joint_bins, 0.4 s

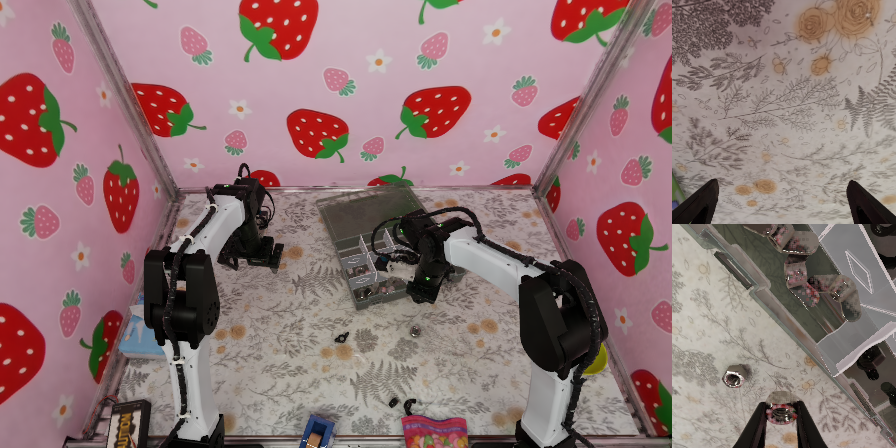R joints 27 110 83 -58 -1 -38, 332 -134 81, 5 6 -100, 90 -43 2, 23. L joints -7 121 103 -73 -1 0, 402 256 102, 0 0 -100, -12 -99 0, 96. Camera -124 46 900, 64 1 -77, 0 -100 -2

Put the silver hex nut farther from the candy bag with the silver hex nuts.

135 186 219 127 92 220 0 128 128 128 128 128 128 255
